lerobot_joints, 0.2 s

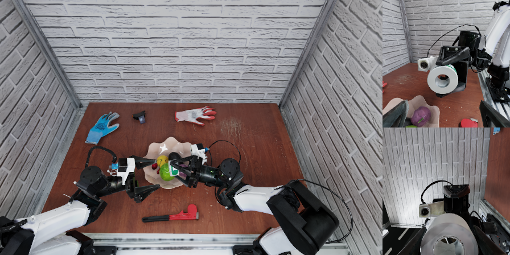R joints 36 84 24 68 -43 98, 228 2 233, 18 98 9, -2 10 -99, 52. L joints -23 66 14 56 52 -4, 208 67 227, 24 -97 5, -97 -24 1, 88. Camera -118 -48 870, 63 -1 -77, -1 -100 1
{"right_j1.pos": 36.5, "right_j2.pos": 83.8, "right_j3.pos": 24.3, "right_j4.pos": 67.7, "right_j5.pos": -43.2, "right_j6.pos": 97.6, "right_grip.pos": 58, "left_j1.pos": -23.2, "left_j2.pos": 65.9, "left_j3.pos": 14.3, "left_j4.pos": 56.2, "left_j5.pos": 52.0, "left_j6.pos": -4.0, "left_grip.pos": 98}

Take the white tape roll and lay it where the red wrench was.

{"right_j1.pos": 36.5, "right_j2.pos": 83.7, "right_j3.pos": 24.3, "right_j4.pos": 67.5, "right_j5.pos": -43.2, "right_j6.pos": 97.6, "right_grip.pos": 35, "left_j1.pos": -30.4, "left_j2.pos": 72.8, "left_j3.pos": 18.4, "left_j4.pos": 58.7, "left_j5.pos": 43.5, "left_j6.pos": -2.5, "left_grip.pos": 98}
